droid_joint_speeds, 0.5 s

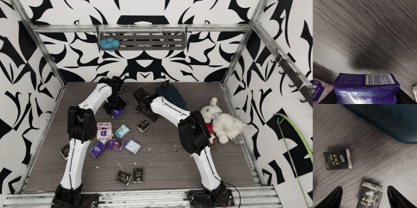R joints 38 128 109 -53 14 70, 429 -27 75, 39 -1 -92, -53 -82 -22, 66. L joints -17 143 132 -77 0 -55, 467 167 42, 1 1 -100, 62 -78 0, 64. Camera -117 -31 879, 61 -4 -79, -4 -100 2

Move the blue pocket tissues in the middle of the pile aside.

[-0.01, 0.30, 0.47, -0.46, -0.30, 0.29, 0.24, 0.00, -0.01, -0.02, 0.01, 0.01, 0.00, 0.33]
